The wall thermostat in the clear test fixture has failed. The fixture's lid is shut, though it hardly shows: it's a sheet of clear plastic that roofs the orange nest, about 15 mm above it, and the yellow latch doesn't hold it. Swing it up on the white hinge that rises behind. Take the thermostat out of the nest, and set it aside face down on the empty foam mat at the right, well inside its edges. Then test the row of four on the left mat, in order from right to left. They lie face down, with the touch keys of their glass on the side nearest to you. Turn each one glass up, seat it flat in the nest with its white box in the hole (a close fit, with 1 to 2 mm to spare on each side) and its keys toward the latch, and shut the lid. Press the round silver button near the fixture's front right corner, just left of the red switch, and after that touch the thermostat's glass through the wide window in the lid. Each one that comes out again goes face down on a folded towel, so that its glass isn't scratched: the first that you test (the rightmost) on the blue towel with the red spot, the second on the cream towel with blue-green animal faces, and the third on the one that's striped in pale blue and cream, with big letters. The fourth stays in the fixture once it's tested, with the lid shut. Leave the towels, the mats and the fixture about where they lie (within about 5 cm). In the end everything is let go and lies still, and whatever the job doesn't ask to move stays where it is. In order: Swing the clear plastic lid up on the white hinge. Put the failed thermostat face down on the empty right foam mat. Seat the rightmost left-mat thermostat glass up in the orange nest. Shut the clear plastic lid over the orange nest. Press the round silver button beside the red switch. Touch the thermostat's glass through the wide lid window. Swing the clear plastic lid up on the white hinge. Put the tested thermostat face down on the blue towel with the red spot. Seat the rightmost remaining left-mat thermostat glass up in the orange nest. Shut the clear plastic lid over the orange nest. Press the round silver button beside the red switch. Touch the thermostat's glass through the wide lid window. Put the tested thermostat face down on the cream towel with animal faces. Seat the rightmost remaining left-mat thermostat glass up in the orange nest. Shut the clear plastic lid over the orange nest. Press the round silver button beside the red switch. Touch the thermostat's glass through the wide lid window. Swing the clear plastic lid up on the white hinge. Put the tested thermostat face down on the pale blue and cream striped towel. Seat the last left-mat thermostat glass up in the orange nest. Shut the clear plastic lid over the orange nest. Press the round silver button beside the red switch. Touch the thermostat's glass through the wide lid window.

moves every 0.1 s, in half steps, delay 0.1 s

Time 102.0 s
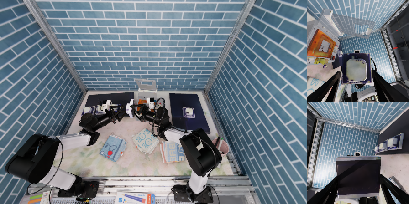C550 R469640352409492541502597522087 L463640352585488551500403477072

L521500507
L510500509
L499502508500496500460
L500500506500498500460
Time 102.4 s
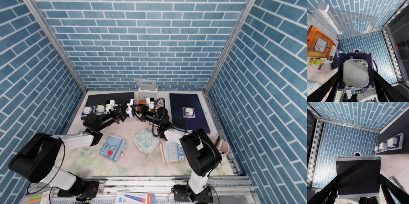C550 R469640352409492541502597522087 L466640352584488553500403477054

L501498504500498500460
L499498502500498500460
L499498502500498500460
L499498502500498500460
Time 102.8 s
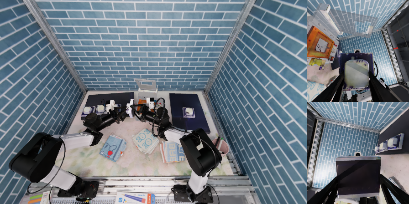C550 R469640352409492541502597522087 L466640352584488553500403477052

L499498502
hold
R500500500500500500514
R500500500500500500507
R500500500500500500507
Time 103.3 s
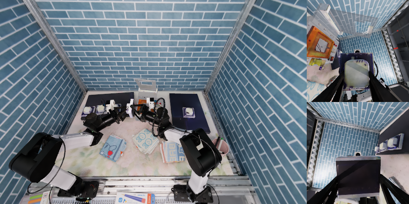C550 R469640353409492541502597523092 L466641353584489554501402478052

L500494500
L498494499
L498494499
L498494499
L498494499
R507500498 L492494499
R513502498 L486494498
R532502498 L472496495
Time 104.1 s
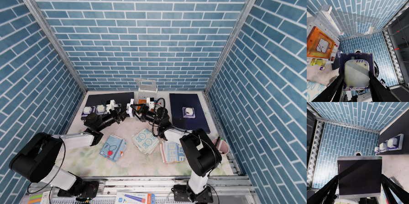C550 R469640353409492541502597523093 L466641353584489554501402478052

R551502500499500497500 L455496496501502503490
R577504498 L447502483501500511490
R592504494 L452506461501504521490
R575510491 L474506450502508520490
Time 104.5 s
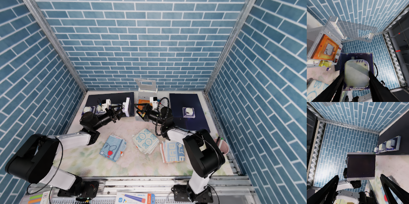C550 R478639353410491542502597524093 L457641354581493558506402479052

R544516489494496498500 L482518439502510532490
R518516489494494498500 L480538432497508543490
R508518488492494499500 L470552423493506553490
R509518492492498499500 L465556419494504557490
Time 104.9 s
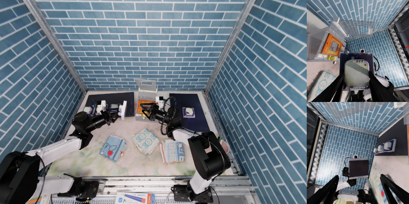C550 R483638353409491540501597525093 L453639346582504557522405476052

R510520495492500499500 L465568419491504560490
R509520497492502498500 L465580421487504561490
R511522497492502498500 L461578426486502563490
R508518496492500498500 L460566428488500561490
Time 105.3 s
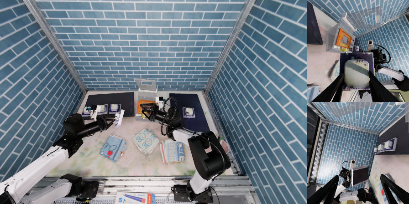C550 R483639352409491540501597524093 L448646335577528557548415478052

R506510500 L460552430493500561490
R506504502 L460548430495500559490
L464554436493500559490
L464558442493500559490
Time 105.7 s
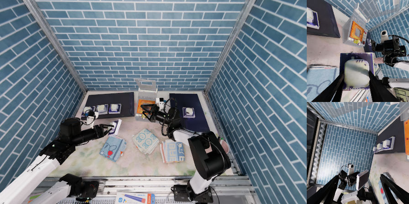C550 R484640352409492540502597522093 L442652325565550558571432480052

L467564453493498561490
L468564462495498559490
L473566474500496559490
L473568485502494558490
